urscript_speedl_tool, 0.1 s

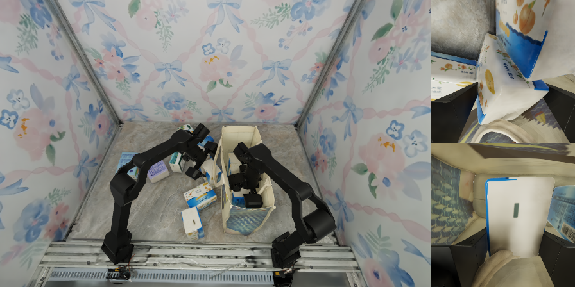R 139 734 330, -2 99 -15, -4 14 99, 52. L -19 753 473, 46 89 -1, 53 -27 80, 86. Camera 867, 1 77 63, 100 -1 0

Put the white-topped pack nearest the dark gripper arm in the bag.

speedl(in_tool([0.000, 0.008, 0.001, 0.00, 0.00, 0.00]), a=5) # right
rq_move(44) # right
speedl(in_tool([-0.003, 0.003, -0.010, -0.02, 0.00, -0.03]), a=5) # left
rq_move(122) # left
